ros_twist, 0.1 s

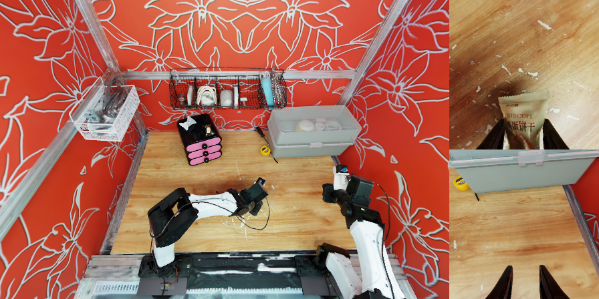R 265 -363 162, 76 -8 -64, -10 -99 1, 31. L 250 -56 53, 45 -33 -83, -59 -81 0, 38. Camera -122 69 874, 64 0 -77, 0 -100 -1

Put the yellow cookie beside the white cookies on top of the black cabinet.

right_twist: {linear: {x: 0.000, y: 0.000, z: 0.000}, angular: {x: 0.00, y: 0.00, z: 0.00}}
right_gripper: {position: 0.030}
left_twist: {linear: {x: 0.000, y: 0.000, z: 0.000}, angular: {x: 0.00, y: -0.02, z: 0.00}}
left_gripper: {position: 0.037}
